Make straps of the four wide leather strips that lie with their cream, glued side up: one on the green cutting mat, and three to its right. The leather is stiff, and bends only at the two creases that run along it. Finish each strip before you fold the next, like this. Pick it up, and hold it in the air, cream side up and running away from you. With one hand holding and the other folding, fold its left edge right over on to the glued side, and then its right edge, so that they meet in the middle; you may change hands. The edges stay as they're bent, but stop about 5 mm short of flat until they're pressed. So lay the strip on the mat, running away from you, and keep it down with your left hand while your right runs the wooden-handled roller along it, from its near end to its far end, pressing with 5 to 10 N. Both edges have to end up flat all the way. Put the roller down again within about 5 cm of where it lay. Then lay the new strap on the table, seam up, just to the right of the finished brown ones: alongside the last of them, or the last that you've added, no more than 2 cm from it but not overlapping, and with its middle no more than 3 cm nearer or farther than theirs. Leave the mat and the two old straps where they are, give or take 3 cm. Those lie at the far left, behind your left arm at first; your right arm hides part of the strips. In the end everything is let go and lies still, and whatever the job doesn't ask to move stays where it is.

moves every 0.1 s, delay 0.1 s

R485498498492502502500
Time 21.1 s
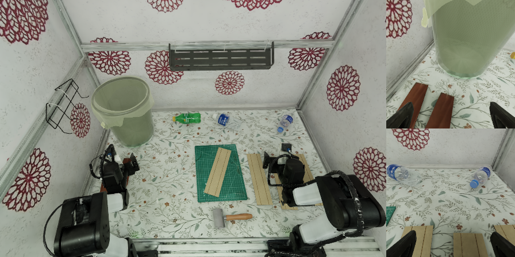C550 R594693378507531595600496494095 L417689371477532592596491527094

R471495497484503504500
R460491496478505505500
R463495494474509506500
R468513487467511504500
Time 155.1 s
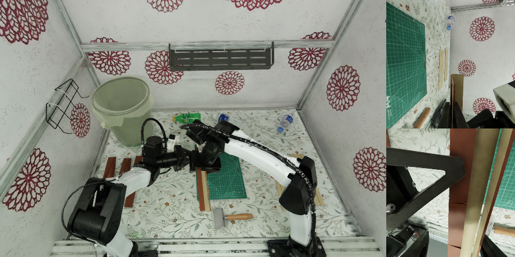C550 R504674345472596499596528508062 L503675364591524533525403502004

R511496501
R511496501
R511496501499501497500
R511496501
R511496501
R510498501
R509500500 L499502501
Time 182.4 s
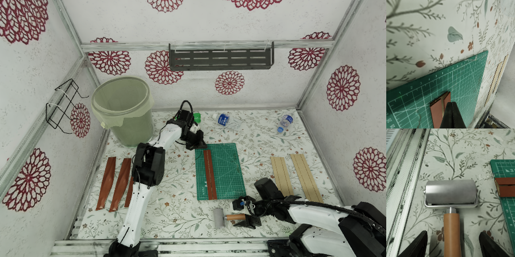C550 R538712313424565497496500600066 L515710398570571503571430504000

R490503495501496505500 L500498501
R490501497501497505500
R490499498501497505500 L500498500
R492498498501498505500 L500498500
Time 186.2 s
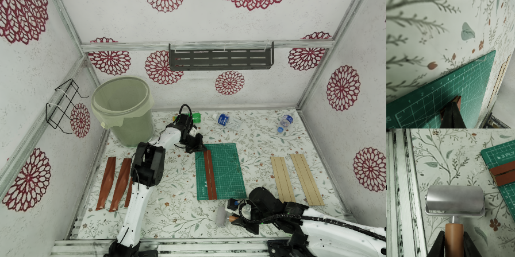C550 R536706309438578512531510594023 L514714397571570504570429504000

R482469525499534499490 L497504500
R482470525499534499490 L497504500
R482471526499534500490 L498503500
R481471526500534500490 L498503500
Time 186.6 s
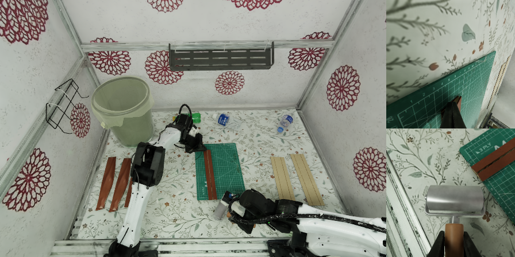C550 R534703312450584521553510584023 L514714397571570505570429504000

R480472526501534500490 L498503500
R480473525501533500490 L498503500
R480476525501533500490 L498503500
R481477525501533499490 L498503500
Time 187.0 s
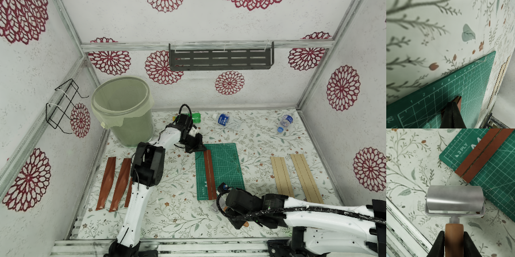C550 R531699316467590529577508563023 L514714397571570505570429504000

R482480524501533498490 L498503500
R483482523502532497490 L498503500
R485486522502532497490 L498503500
R487489522502532496490 L498502500
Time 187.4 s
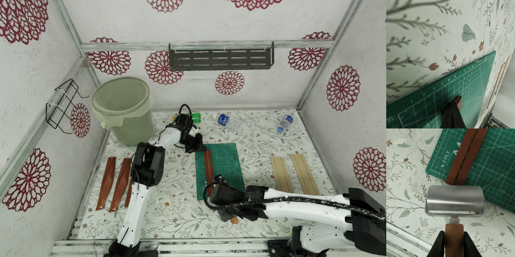C550 R527697320481593530591505542023 L514715397571570505570429504000

R488497521502530495490 L498503500
R489503521503529495490 L498503500
R493509518505521497490 L498503500
R497510515506514499490 L498503500
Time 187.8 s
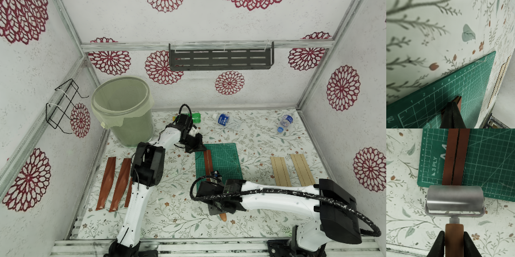C550 R523700322496596528598499517023 L514715397571570505570429504000

R498503513508508500490 L498503500
R497503513508506501490 L498503500
R497506513508504501490 L498503500
R498508513508504500490 L498503500
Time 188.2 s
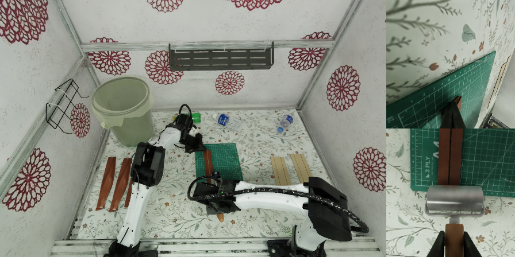C550 R523703323499596527599498510023 L514715397571570505570429504000

R498508512508503500490 L498503500
R498508511508503500490 L498503500
R498510509507502500490 L498503500
R498512507505502499490 L498503500
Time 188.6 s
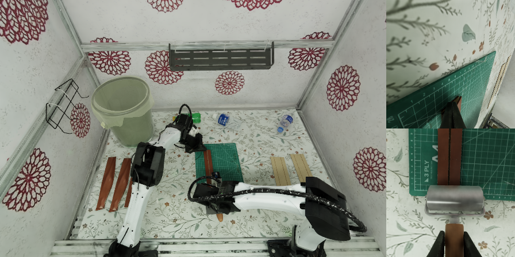C550 R522704324498595531600499508023 L514715397571570505570429504000

R499512505504501499490 L498503500
R500511503503501498490 L498503500
R500510502 L498503500
R501508501 L498503500
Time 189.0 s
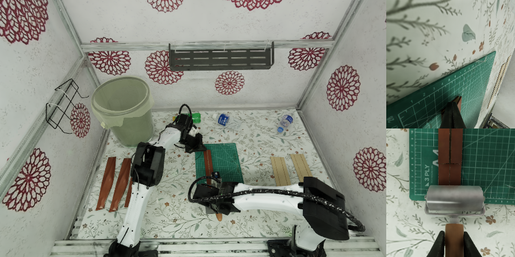C550 R522706325498594533600500508023 L514715397571570505570429504000

R501508501 L498503500
R501508501 L498503500
R501508500 L498503500
R501507499 L498503500
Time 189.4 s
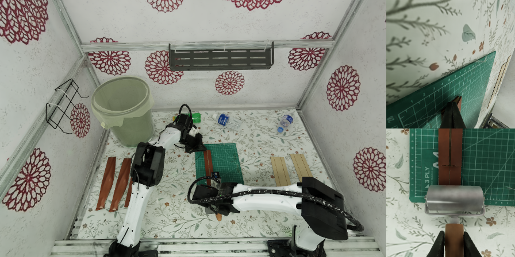C550 R522706326499593536600499507023 L514715397571570505570429504000

R502506497 L498503500
R503505496497499499490 L498503500
R503505495497499499490 L498503500
R503505495496499498490 L498503500
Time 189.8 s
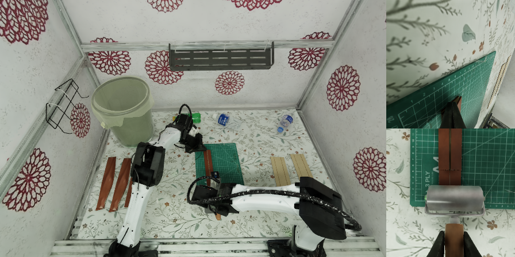C550 R521706327499592538600499506023 L514715397571570505570429504000

R503505495496499498490 L498503500
R503505494496499498490 L498503500
R503505494496499499490 L498503500
R501505501496499499490 L498503500
R500505507496498499490 L498503500
R499504513496498498490 L498503500
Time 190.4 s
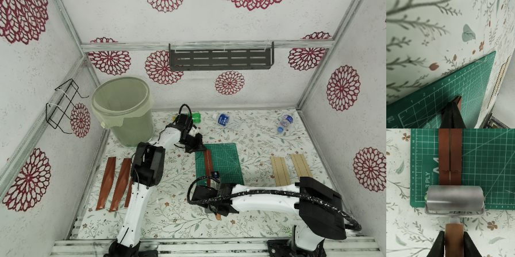C550 R521706328499592538600499506023 L514715397571570505570429504000

R497504516496497498490 L498503500
R496503520496497499490 L498503500
R497503523495496499490 L499503500
R497502525495496499490 L498503500
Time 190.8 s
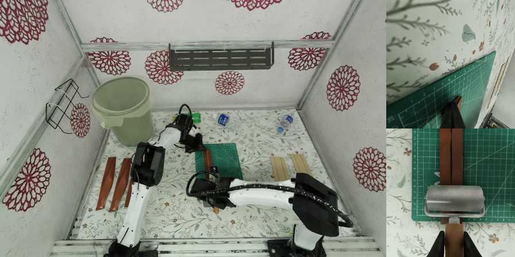C550 R520706335499592539600499505023 L514714397571570505570429504000

R497502526495496499490 L498503500
R498502531497497499490 L500502497
R499502536 L503503494
R500502540 L505503491497502500500
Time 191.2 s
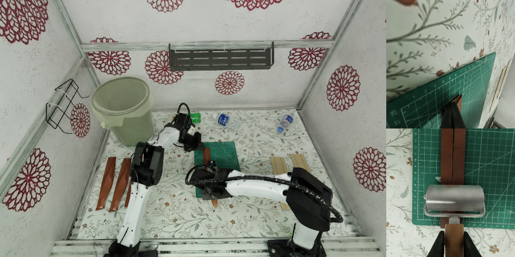C550 R519706340498594534600499508023 L512714400570571509571430503000

R500501542 L506503490496503499500
R500500537 L505503491497502499500
R501499531 L504502492497502499500
R501498530 L504502493497502499500
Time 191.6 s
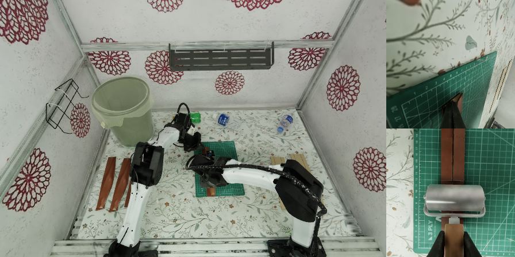C550 R518707353498593537600500507023 L512714400569572508572430504000

R501498530498498499490 L504503493498502499500
R501498532 L504503494
R501498535 L504502496
R502498532 L504503496
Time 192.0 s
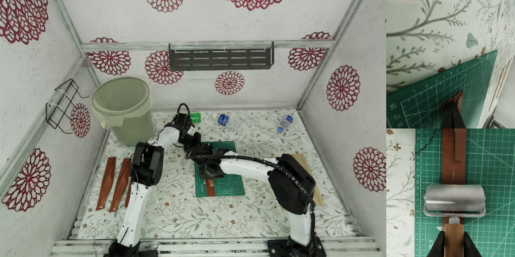C550 R517707362498593536600500507023 L512714399570572507571430504000

R502498527 L503503496
R502498518 L503503497
R503499515 L503503497
R503500513 L503502497
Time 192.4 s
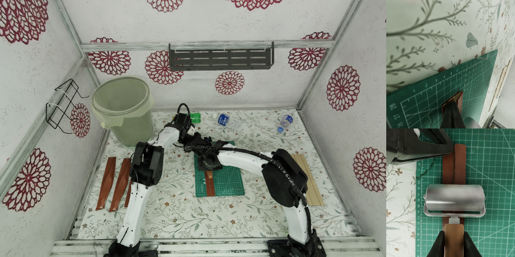C550 R516707371498593537600500507023 L512714399570571507571430504000

R503500513 L503502497
R503501514 L503503497
R504502514 L503503497
R504502512 L503503497
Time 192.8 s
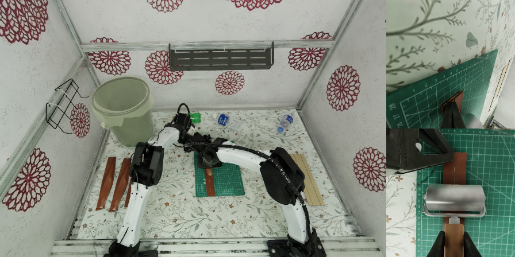C550 R516707374498593536600500507023 L512714399570571507571430504000

R505503511 L503503497
R505503510 L503503497
R505503507497499499490 L502503498
R506503504497499499490 L502502498
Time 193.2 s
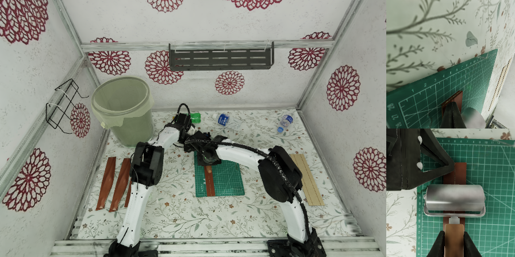C550 R515707377497593537600500507023 L512714399570571507571430504000

R506503501497499499490 L502502498
R506503501497499499490 L502502498
R506503501497499499490 L502503498
R506503501497499499490 L502502498
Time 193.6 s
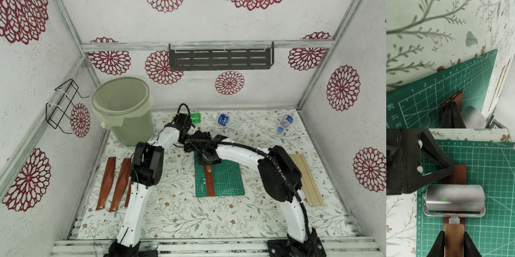C550 R515707378497593537600500508023 L512714399570571507571430504000

R505503500497500499490 L502502498
R504502500 L502502498
R504502499 L502502498
R504503498 L502502498
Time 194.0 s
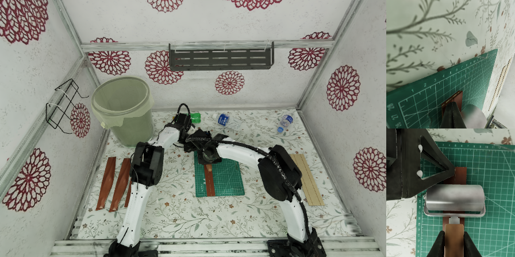C550 R516707379496593536600501509023 L512714399570571507571430504000

R504503498 L502503498
R504503498 L502503498
R503503498 L502502498
R504503498 L502502498
R503502498 L502503498
R504491494 L502502498
R504480490 L502502498
R512470479499499499490 L503485501
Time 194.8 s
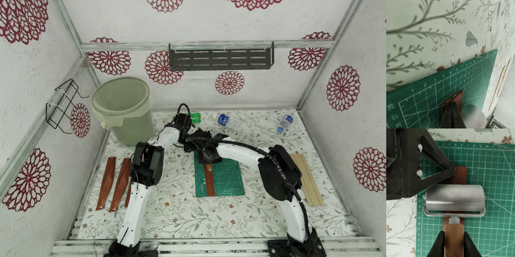C550 R516706378496593535600500509023 L512714399570571507571430504000

R518461469501498500490 L503467504
R520460464504490503490 L503468506
R514460467509483506490 L503471512504500497500
R502460477514476512490 L502481513505500497500
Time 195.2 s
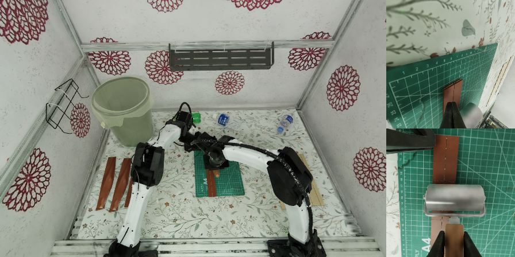C550 R525705366500597526599497512023 L512711396567574502574433507000

R492461486518472515490 L501485513505500496500
R484460492520470518490 L502484516507500496500
R480459494521469520490 L503482518509499495500
R477459495522469522490 L504483516508499495500
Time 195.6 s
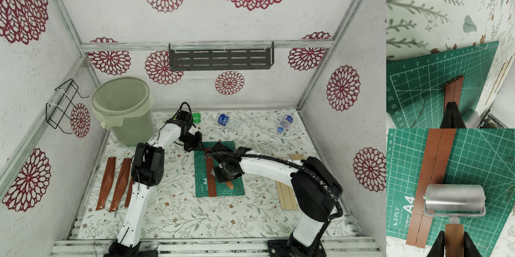C550 R532706353491597523594500534023 L512710396567575500574434508000

R475458495522468523490 L503486512506500496500
R474458497523469524490 L503488509504500497500
R474457498523469524490 L502490506503500497500
R474457499524469525490 L500496502
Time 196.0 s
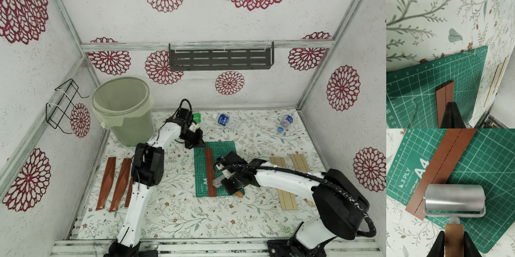C550 R536707341475595520580509560023 L514707399569572505572431503000

R473456498524468526490
R472458497524468526490 L498501498
R472458496524468526490 L498502498
R472459495524467526490 L498501498
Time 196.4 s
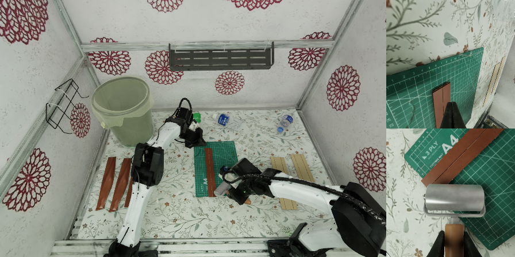C550 R538707334462591515563514576023 L514707399570571505571430503000

R472459494524467527490 L499500498
R472461493524467527490 L496494494501499505500
R473462492524466527490 L493487491502498510500
R473463491523466527490 L490478482504497517500
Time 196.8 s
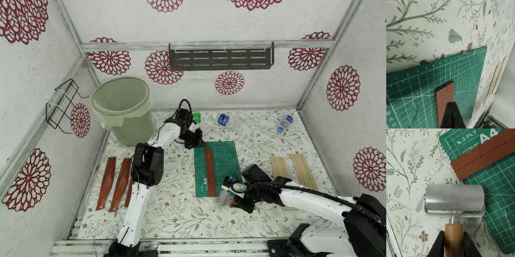C550 R539708325450586506540517590023 L513708398569573504573431505000

R474464491523466527490 L489468478508497523500
R474468488523466527490 L495468469509497526500
R476471485523466527490 L500474465509497529500
R477480485521474525490 L503488462508495530500
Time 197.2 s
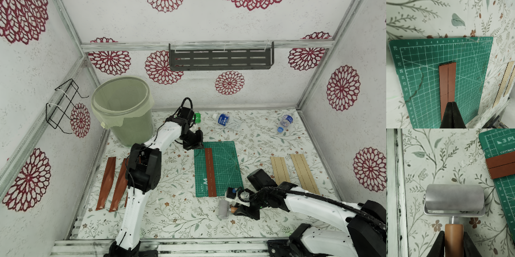C550 R540709316441580495514516598023 L510700390554584509584446503000

R477488488519482523490 L503498463507494531500
R475488498518488521490 L502503466507492530500
R476488504515491517490 L501502474507492528500
R479488505512493513490 L498500481507492524500
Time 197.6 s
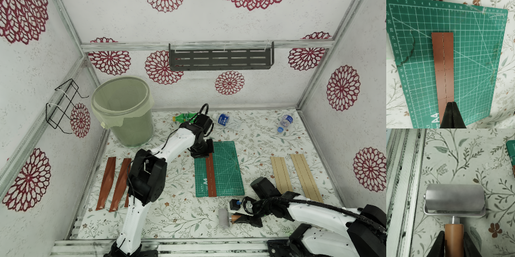C550 R539712311433574493499509600023 L516700377531594514595469500000

R482490506510494511490 L496497486507493521500
R484491505509495510490 L495496490506493517500
R486492505509496508490 L496495492506494515500
R489493505508497507490 L497494495506495513500
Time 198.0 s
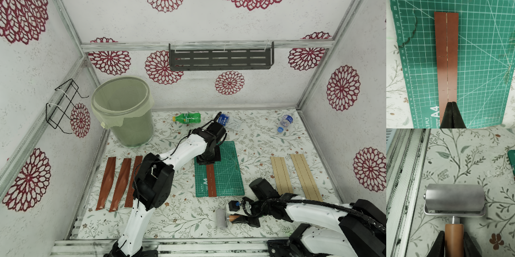C550 R537713311430571492495506600023 L517701370514597518599486503000

R491494505508498506490 L499495496506496511500
R491495505508498505490 L499496496505497511500
R493495504507498504490 L498498497504497510500
R493497504507499504490 L497499500503497508500
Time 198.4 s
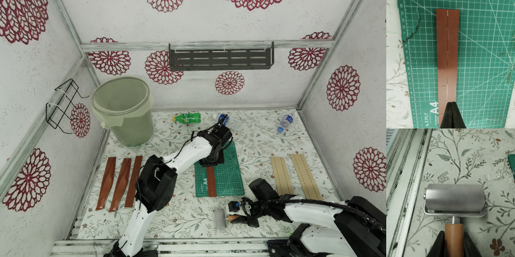C550 R536713311428569492494505600023 L519700368507597523600492504000

R494499504507499503490 L496501501503498507500
R495499504507499503490 L495503502502498506500
R496497505507500502490 L495504501502499506500
R497497505507500501490 L496504501501499506500
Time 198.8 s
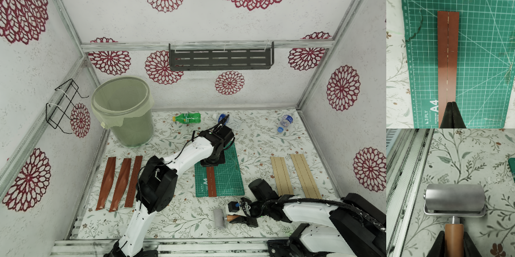C550 R535714311426567492493504600023 L519699368505597524600493505000

R497497505506500501490 L496504501501499506500
R497497505506500501490 L497504501501499505500
R497497505506500500490 L498503500501499503500
R498497504506500500490
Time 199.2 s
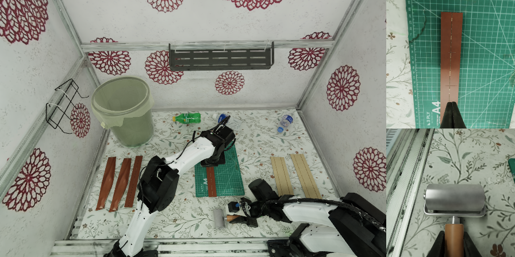C550 R535714311426567492492503600023 L518700368501597525600497506000

R498497503505500500490
R498497503503501501490
R498497504
R498497503
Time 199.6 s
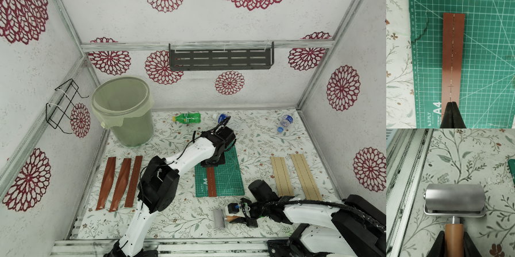C550 R535714311427568494492500600023 L518700368500597526600498507000

R498497503
R498497503
R498497503
R498497503
R498497502
R498497502
R498497502
R498497502
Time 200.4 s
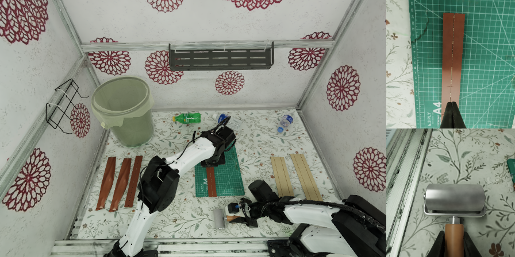C550 R535714312427568495493500600023 L518700368500597526600498507000

R498498501
R498498501
R498498501
R498498501
R498498500
R498498500
R498498500501499501540 L500500499499500500540
R498498500501499501540 L500500499499500500540
R498498500501499501540 L500500500500500500540
R500499499499499500529 L500500500500500500517
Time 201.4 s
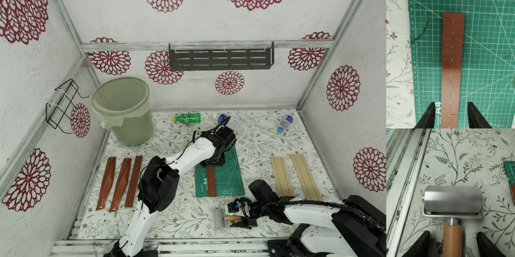C550 R534714313426567496493498600063 L518700368500597525600498506044

R501500498499499499522 L500500500500500500509
R501500498499499499509
R500500498
hold
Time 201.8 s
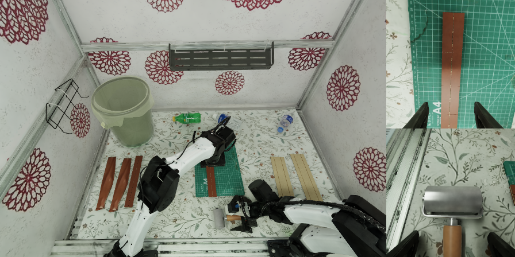C550 R534714312426567496493499600087 L518700368500597525600498506056

hold
R505486499 L500510501494501500500
R510472499 L500520501488502499500
R516465502499502499500 L500528501483503499500
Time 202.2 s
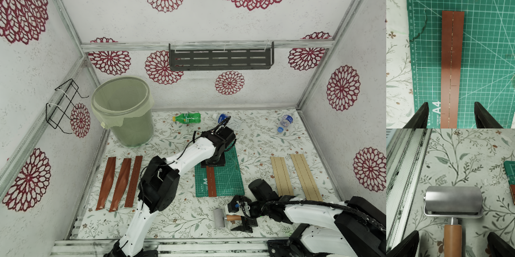C550 R535711313426568496493498600087 L519701368501597523600498506056

R521469503495505497500 L496532500480504499500
R530486503488511491500 L495526498483504500500
R535496505485516488500 L497519495486504499500
R536499509484519488500 L498513492491503500500
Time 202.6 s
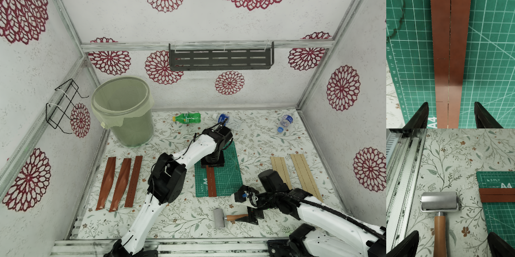C550 R541699319427568504505499600087 L519712369501600505600499505056

R536499513485521487500 L499510493495502499500
R536499516486522487500 L499510496
R536500517486523487500 L499512497
R537502518485524487500 L501508496
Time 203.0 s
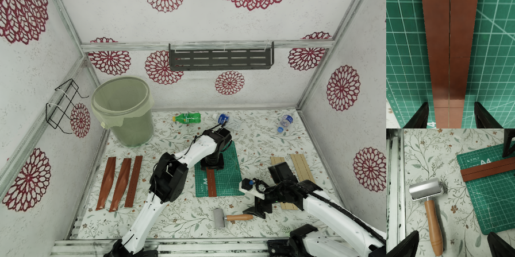C550 R550696325434574511524507597087 L519715368501600501600499504056

R537503518485524487500 L502505495
R537503519485524487500 L502504492
R537503519486525487500 L502504490
R537504519486525487500 L503504488
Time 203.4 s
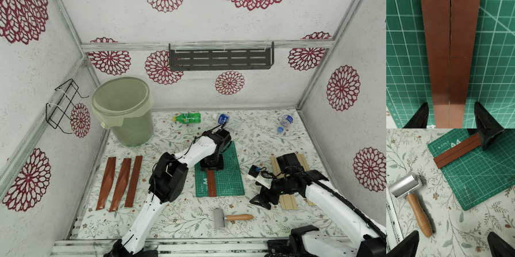C550 R561694334446583517550515585087 L519716367502600503600498504056

R537505520486525487500 L504504486
R537506521486526487500 L504504484
R538506521487526487500 L505504482
R538506521487526487500 L505504482497501500500
